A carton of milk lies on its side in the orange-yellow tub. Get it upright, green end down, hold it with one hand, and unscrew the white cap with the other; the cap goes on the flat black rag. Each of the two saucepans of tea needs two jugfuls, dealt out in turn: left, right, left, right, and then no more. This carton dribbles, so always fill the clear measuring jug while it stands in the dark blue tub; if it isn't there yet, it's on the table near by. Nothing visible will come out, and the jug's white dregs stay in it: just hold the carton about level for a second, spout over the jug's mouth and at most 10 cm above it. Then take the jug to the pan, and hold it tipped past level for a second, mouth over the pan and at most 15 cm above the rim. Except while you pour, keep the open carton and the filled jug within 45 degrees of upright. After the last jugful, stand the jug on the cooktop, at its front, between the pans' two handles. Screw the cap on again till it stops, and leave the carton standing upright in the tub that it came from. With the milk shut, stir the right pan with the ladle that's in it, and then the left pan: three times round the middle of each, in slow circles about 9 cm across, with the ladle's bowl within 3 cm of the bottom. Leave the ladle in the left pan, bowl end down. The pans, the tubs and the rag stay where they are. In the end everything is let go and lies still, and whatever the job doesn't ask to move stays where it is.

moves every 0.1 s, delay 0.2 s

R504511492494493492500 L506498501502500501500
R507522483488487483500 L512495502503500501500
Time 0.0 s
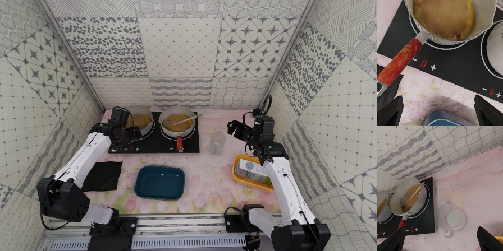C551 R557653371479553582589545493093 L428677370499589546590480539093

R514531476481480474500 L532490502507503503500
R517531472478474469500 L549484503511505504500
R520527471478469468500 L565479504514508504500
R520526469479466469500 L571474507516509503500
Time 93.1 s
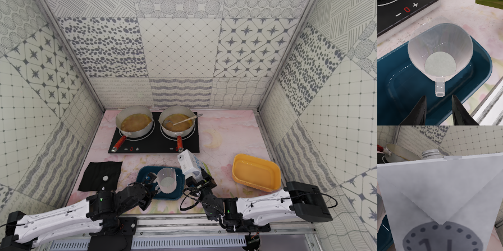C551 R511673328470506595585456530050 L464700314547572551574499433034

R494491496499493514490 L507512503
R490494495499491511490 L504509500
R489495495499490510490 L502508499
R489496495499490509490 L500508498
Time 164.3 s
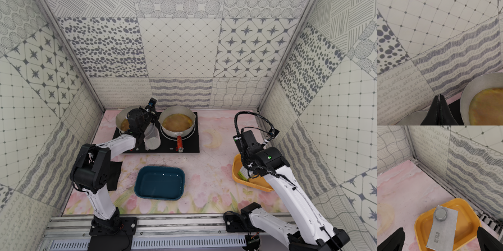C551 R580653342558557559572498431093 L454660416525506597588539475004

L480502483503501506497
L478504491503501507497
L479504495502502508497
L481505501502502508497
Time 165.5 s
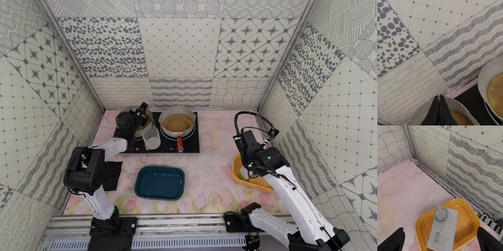C551 R580653342558557559572498431093 L441664416523508597583550476004

L499507507497496504497
L499514514494490507497
L508524529488482512497
L517533539483477517497
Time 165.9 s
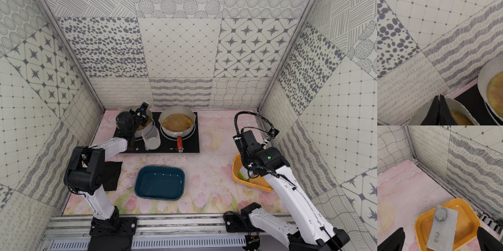C551 R580653342558557559572498431093 L440665418521509597583552478004

L527537547481475520497
L527541549481474521497
L518538542485476520497
L511535534488479518497
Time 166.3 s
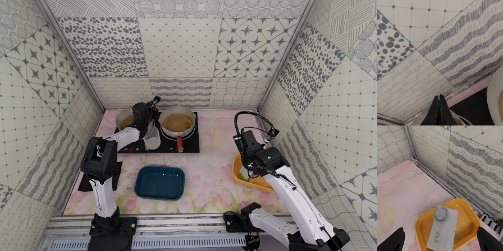C551 R580653342558557559572498431093 L452669435501519598578561487004

L504531517492484516497
L503525508496488514497
L501523500497491512497
L504521500497494510497
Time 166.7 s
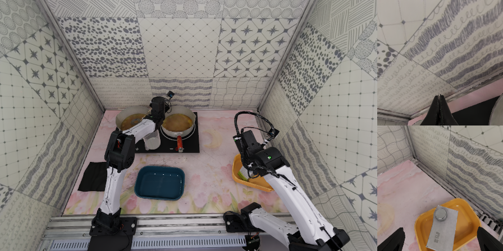C551 R580653342558557559572498431093 L457677445484524596570571494004

L504512499499496507497
L503506499499497503497
L502505498
L503505498
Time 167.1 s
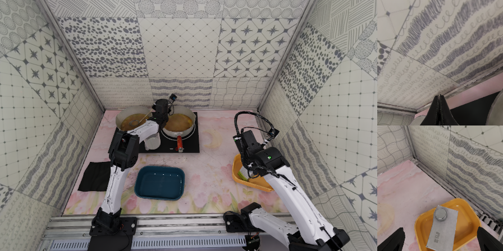C551 R580653342558557559572498431093 L457681445479524595565576495004

L503505498
L502505498
L502506498
L501506498
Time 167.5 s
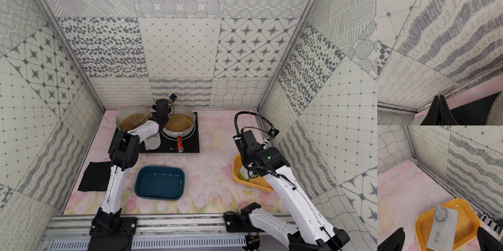C551 R580653342558557559572498431093 L458680445478523595565576496004

L500506499
L500505499
L501505499
L501504500
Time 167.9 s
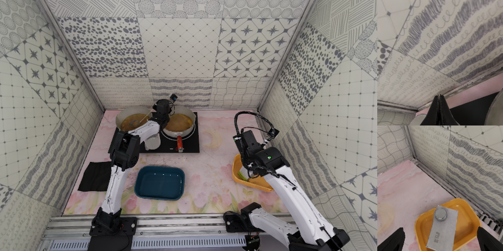C551 R580653342558557559572498431093 L457681445477524594564577497004

L501503500
L501503500
L502503500
L502503500
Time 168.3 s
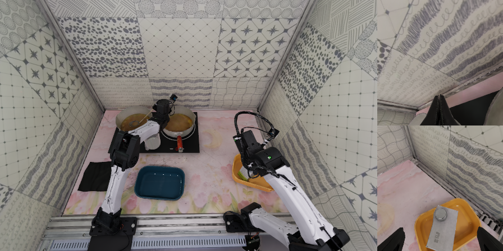C551 R580653342558557559572498431093 L457681445476524594564577496004

L501502500
L501502500
L501502500
L501502500
L501502500
hold
L501502500
hold
L501502500
hold
L501502500500500500523
L501502500500500500523
L500501500500500500517
L498495500
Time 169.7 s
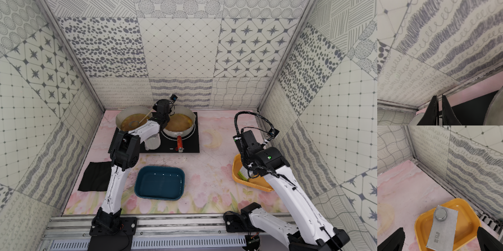C551 R580653342558557559572498431093 L458683445477525594564577495025

L495491500
L495490500
L497487493503498499500
L499484485503498499500
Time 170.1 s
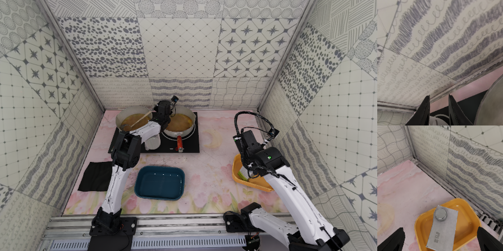C551 R580653342558557559572498431093 L459684445477526594563577494025

L501480471503498499500
L502469459503498499500
L500449453505499499521
L496435452506499498521
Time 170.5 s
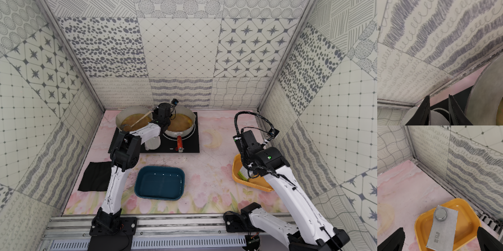C551 R580653342558557559572498431093 L459688438477530592562578490025

L488430456507498497534
L484434459505497498523
L485452468503497499513
L489470476501498500500
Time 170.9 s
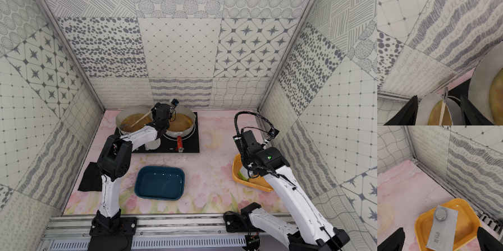C551 R580653342558557559572498431093 L459669425479525594564577494068

L493488485
L494500489498498502500
L495501492498498502500
L495498492
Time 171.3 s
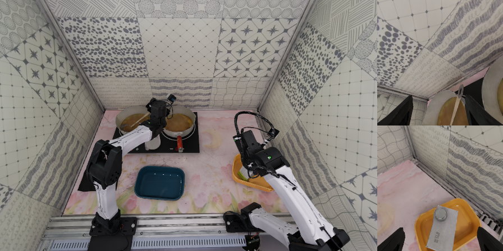C551 R580653342558557559572498431093 L458661421479524595564576496069

L496496493
L496495493
L496494494
L497494496
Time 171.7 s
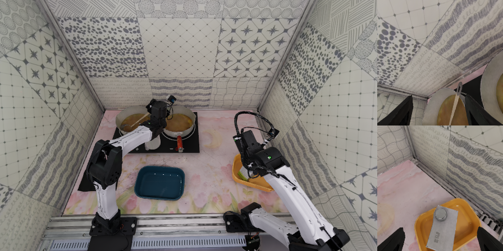C551 R580653342558557559572498431093 L457662420478525594564577495069

L498494498
L499498499
hold
L500502500
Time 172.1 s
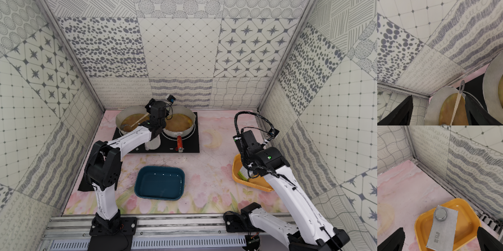C551 R580653342558557559572498431093 L457660419477524594564577496069

hold
hold
hold
hold
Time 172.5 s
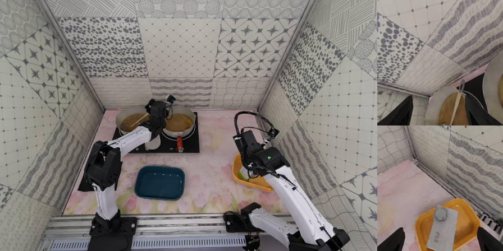C551 R580653342558557559572498431093 L457661419477524594564577496069

hold
hold
hold
hold
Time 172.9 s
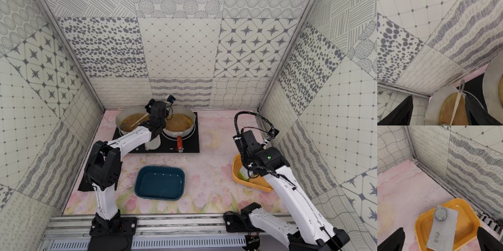C551 R580653342558557559572498431093 L457661419477524594564577496069

hold
hold
hold
hold
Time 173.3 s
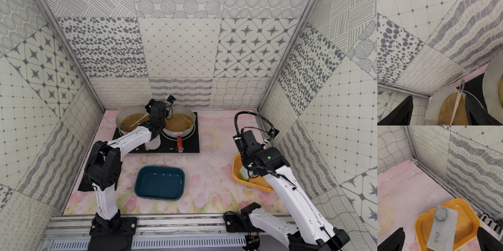C551 R580653342558557559572498431093 L457661419477524594564577496069

hold
hold
hold
hold
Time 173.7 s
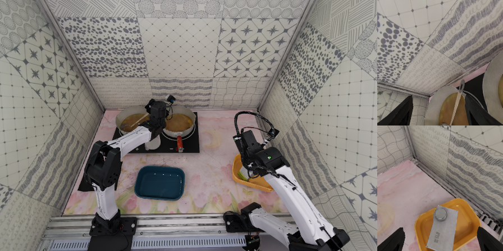C551 R580653342558557559572498431093 L457661419477524594564577496069

done
